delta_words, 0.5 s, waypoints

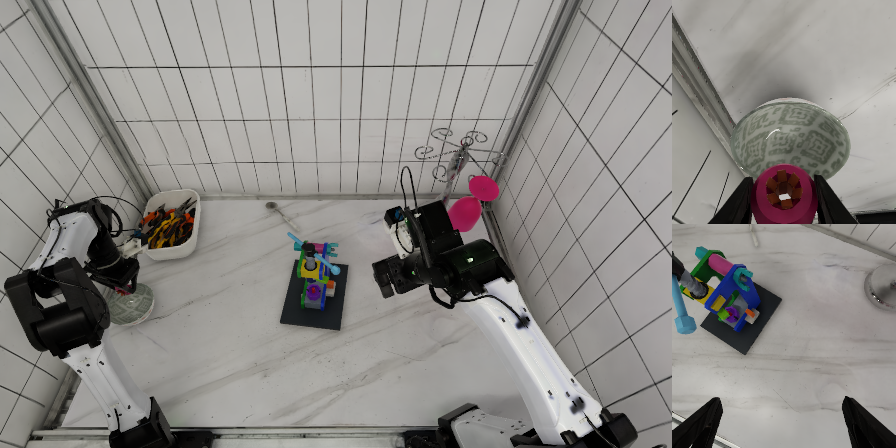R 122 610 401, -23 82 52, 91 -1 41, 93. L -539 783 463, -7 99 -9, 96 4 -26, 41. Camera 893, -1 76 65, 100 1 0

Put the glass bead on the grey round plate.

R right 0 open 1 L down 29 near 12 tipnear 5 tipright 1 close 41
